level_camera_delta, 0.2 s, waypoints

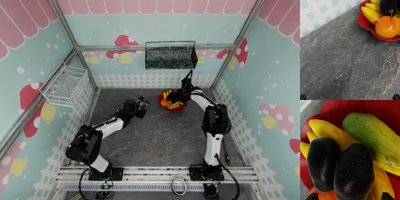R 225 771 659, -20 84 51, 78 45 -44, 64. L -66 735 540, 41 50 76, 80 19 -56, 84. Camera 890, 0 77 63, 100 0 0

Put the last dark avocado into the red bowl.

R503422480504500501521 L499500500500500500501
